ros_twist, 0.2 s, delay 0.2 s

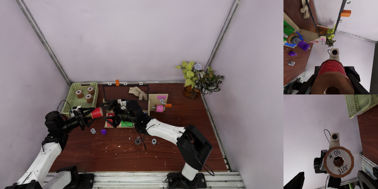R 279 135 279, 25 96 -11, -24 -5 -97, 90. L 285 197 259, 57 -82 -9, 26 7 96, 53. Camera -112 -68 900, 63 0 -77, -1 -100 -1

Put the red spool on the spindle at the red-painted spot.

right_twist: {linear: {x: 0.008, y: 0.034, z: -0.001}, angular: {x: -0.01, y: -0.01, z: 0.01}}
right_gripper: {position: 0.090}
left_twist: {linear: {x: 0.000, y: 0.000, z: 0.000}, angular: {x: 0.00, y: 0.00, z: 0.00}}
left_gripper: {position: 0.013}
